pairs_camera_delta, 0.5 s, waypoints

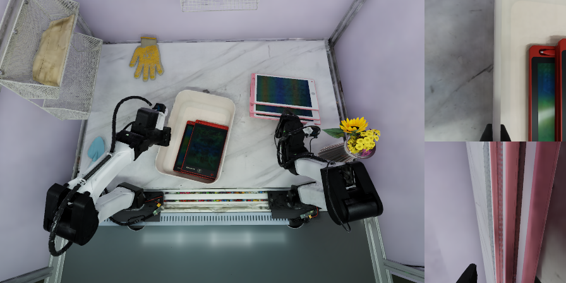R 296 -108 909, 13 -74 66, -7 66 75, 36. L -183 -34 896, 25 -14 96, 96 17 -22, 4. Camera 911, -1 -30 -95

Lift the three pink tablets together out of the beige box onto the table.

R: position x=-5 y=+47 z=+5 rotation rx=-16.1 ry=-1.4 rz=-0.4 grip=+1 | L: position x=+2 y=+2 z=+7 rotation rx=+0.1 ry=+1.0 rz=+0.6 grip=-4
